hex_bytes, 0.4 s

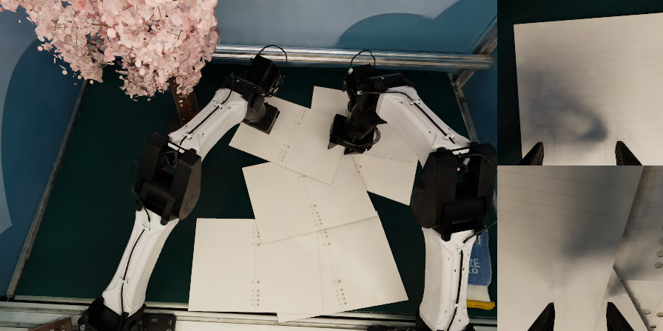R 245 746 441, -15 99 4, 94 15 -30, 44. L 38 749 532, 20 90 38, 88 0 -48, 58. Camera 781, 1 89 46, 100 -1 0

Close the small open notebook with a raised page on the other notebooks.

8088047F98058127F288571186C8BD7D374481E5F6
